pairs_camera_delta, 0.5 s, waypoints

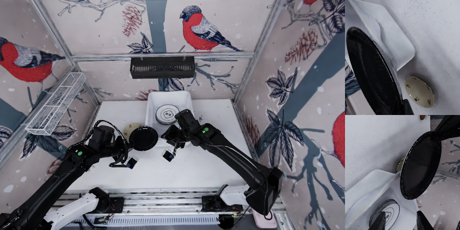R -32 115 699, -67 24 71, -66 -64 -40, 37. L -202 157 718, 51 8 86, -52 83 23, 4. Camera 877, -2 -64 -77

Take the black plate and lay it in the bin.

R: position x=+0 y=+6 z=-7 rotation rx=-1.1 ry=-1.0 rz=-0.6 grip=+1 | L: position x=+10 y=-10 z=-17 rotation rx=+1.6 ry=+4.3 rz=-0.1 grip=-4
